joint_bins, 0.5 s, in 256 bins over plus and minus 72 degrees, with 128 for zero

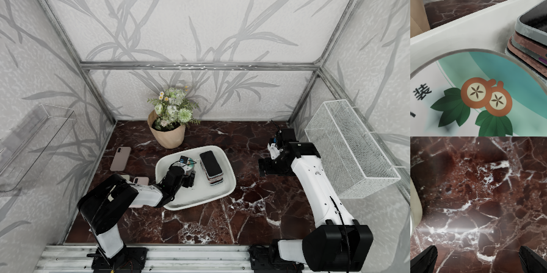R joints 0 82 75 -69 0 0, 290 -304 177, 24 -1 -97, 0 -100 1, 87. L joints -38 106 38 34 -15 -9, 369 68 33, 79 -29 -54, -35 -94 -1, 76. Camera -60 -28 847, 62 0 -78, 0 -100 0

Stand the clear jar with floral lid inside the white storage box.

128 128 128 128 128 128 254 128 128 128 128 129 128 255
